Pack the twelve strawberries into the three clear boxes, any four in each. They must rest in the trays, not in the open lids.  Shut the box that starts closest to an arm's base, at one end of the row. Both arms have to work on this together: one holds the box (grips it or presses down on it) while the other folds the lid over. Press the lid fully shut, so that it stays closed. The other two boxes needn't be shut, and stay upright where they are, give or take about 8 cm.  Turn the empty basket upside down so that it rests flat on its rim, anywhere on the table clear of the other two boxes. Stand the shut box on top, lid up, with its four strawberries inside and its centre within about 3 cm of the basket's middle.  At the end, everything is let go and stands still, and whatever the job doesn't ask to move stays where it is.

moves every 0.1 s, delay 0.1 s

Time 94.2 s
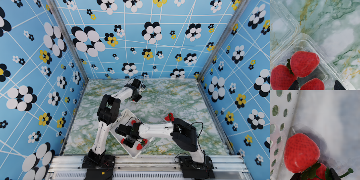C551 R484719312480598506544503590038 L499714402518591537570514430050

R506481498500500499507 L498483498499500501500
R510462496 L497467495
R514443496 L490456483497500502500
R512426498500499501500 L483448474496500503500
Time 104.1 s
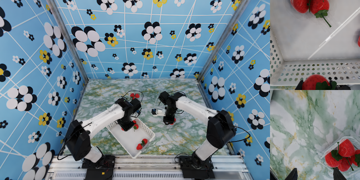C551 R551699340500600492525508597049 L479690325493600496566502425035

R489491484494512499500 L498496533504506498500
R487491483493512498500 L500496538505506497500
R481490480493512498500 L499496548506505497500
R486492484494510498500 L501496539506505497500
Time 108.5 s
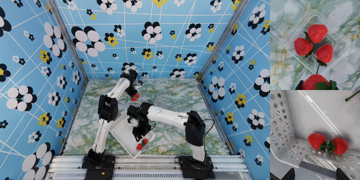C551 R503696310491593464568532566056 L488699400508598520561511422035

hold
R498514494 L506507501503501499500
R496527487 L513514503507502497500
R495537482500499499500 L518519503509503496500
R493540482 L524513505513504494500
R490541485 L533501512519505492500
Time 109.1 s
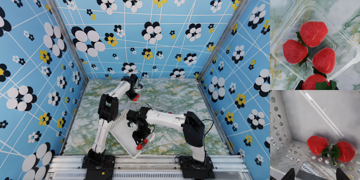C551 R503704305493593463568531566056 L488711399508598519561510421035

R492529492 L530488513519505492500
R493523494501501503500 L525487514517504492500
R493519495501501503500 L520490512515502493500
R495517494 L514493508511502495500
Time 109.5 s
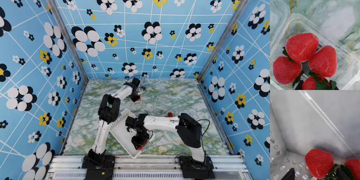C551 R502713302493593464568531567056 L495715401513595528558516420035

R496516493 L512493505508502496500
R498510496499500501495 L510487503507501497514
R499506498499500501495 L508488500505501498511
R500503498499500500494 L507489497504501499506
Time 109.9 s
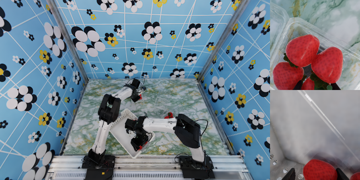C551 R500718301492593465567531567055 L497717403517592535558519421039

R502503498499500500494 L503495494
R502502497499500500494 L503494494
R502502497499500500494 L503494494
R502501498499500499494 L503494494
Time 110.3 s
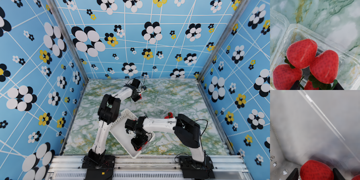C551 R500718301491593465567532567045 L498715404518591537558521421046

R501500499500500500494 L502495495
R501500499500500500494 L500495498
R501500499500500500494 L498495501
R501499499500500500494 L498495502
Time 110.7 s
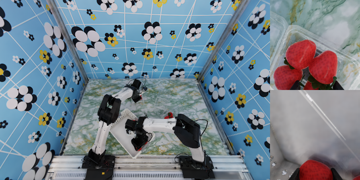C551 R500719300491593464567532567041 L499715402518591537557521420046

R501499499500500500495 L499496502
R501499499500500500507 L499496502
R503477508501501500500 L495477500500498499500
R505455517 L492458497499496499500
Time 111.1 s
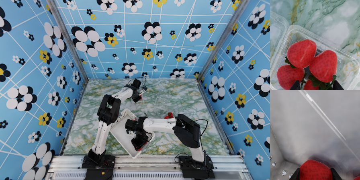C551 R501719300491593464567532566040 L499714402518591537557521420046

R507434526505504500500 L482444492499491499500
R507421532509506502500 L473437489500487498500
R514431534512506502500 L463452483498484498500
R521448533513507500500 L457470481495482499500
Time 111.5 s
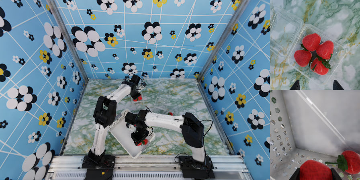C551 R500702306488594468570531565040 L495697399517590539562521424046

R525465531511507498500 L459489480493483500500
R527477536511507498500 L460503478492484500500
R527482542513507499500 L460506477493485500500
R527484546514507501500 L459504478495485499500
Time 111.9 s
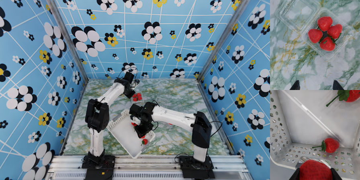C551 R505694313488596475574526562040 L485689394513591539572518433046

R521488534512504501500 L470501488497489499500
R521491534511503501500 L471500489498489499500
R522493537512503502500 L470503488498488499500
R525493543513504502500 L463505482497487499500
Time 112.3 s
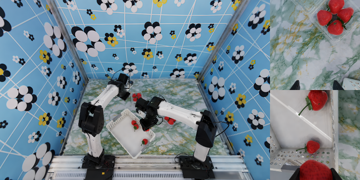C551 R514692324487598484580520557040 L473689387509593536581515443046

R521491538513503503500 L470503489498489499500
R519491539513502503500 L470501490499489499500
R520492540514502503500 L469503487498488499500
R524493544515503502500 L463505482497487499500
